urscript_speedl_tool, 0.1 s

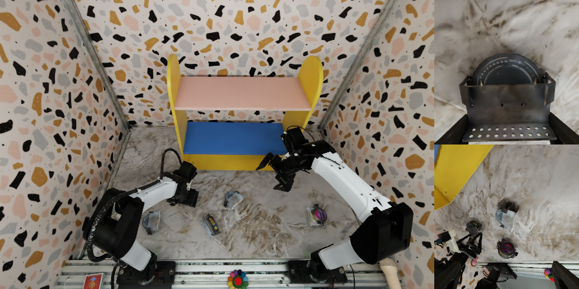R 200 682 403, -46 88 13, 68 44 -59, 95. L -131 843 384, 2 98 20, 98 2 -19, 75. Camera 880, 1 77 64, 100 -1 0

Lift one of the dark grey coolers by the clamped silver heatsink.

speedl(in_tool([-0.027, -0.013, 0.004, 0.00, -0.15, 0.07]), a=5) # right
rq_move(0) # right
speedl(in_tool([0.000, 0.000, 0.000, 0.00, 0.00, 0.00]), a=5) # left
rq_move(71) # left
